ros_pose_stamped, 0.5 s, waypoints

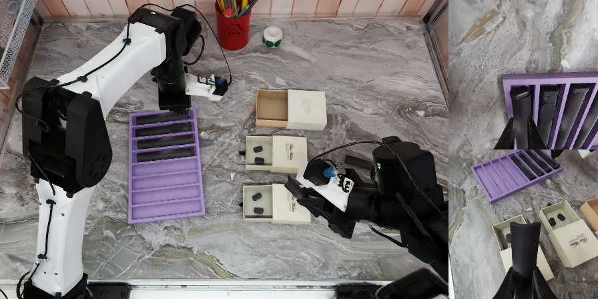R 184 -137 121, 31 68 -67, 91 -42 0, 20. L 423 125 47, -1 1 -100, -100 -10 1, 15. Camera 29 8 693, 40 1 -92, 0 -100 -1
right_pose: {position: {x: 0.1841, y: -0.1368, z: 0.1205}, orientation: {x: -0.771, y: -0.490, z: -0.342, w: 0.221}}
right_gripper: {position: 0.0201}
left_pose: {position: {x: 0.4233, y: 0.1251, z: 0.0469}, orientation: {x: -0.741, y: 0.672, z: 0.007, w: 0.000}}
left_gripper: {position: 0.0149}

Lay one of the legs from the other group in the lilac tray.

right_pose: {position: {x: 0.1840, y: -0.1369, z: 0.1203}, orientation: {x: -0.771, y: -0.490, z: -0.342, w: 0.221}}
right_gripper: {position: 0.0000}
left_pose: {position: {x: 0.4218, y: 0.1255, z: 0.0331}, orientation: {x: -0.744, y: 0.668, z: 0.008, w: 0.000}}
left_gripper: {position: 0.0141}
